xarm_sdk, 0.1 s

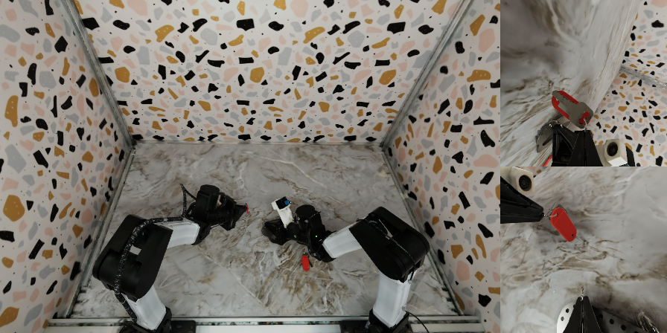R 330 -13 23, 48 73 -49, 66 -66 -34, 2. L 364 75 76, 52 -69 -51, 54 -20 82, 2. Camera -115 75 875, 64 -2 -77, -1 -100 2
right.set_servo_cartesian([329.7, -13.1, 22.9, -144.6, -53.4, 15.3])
right.set_gripper_position(16)
left.set_servo_cartesian([364.2, 75.2, 75.9, 121.7, 15.8, 46.3])
left.set_gripper_position(18)

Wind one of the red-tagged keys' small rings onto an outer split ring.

right.set_servo_cartesian([329.7, -13.0, 23.0, -144.8, -53.5, 15.5])
right.set_gripper_position(0)
left.set_servo_cartesian([355.8, 69.4, 60.8, 122.3, 16.7, 47.0])
left.set_gripper_position(0)
